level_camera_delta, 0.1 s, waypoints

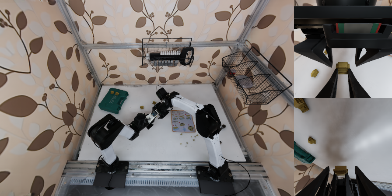R 42 797 486, -42 91 3, 62 31 -72, 60. L 17 800 470, 59 43 69, 62 32 -72, 24. Camera 881, -3 78 63, 100 4 0

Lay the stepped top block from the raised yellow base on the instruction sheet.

R498500502501499500440 L501500500500499499476
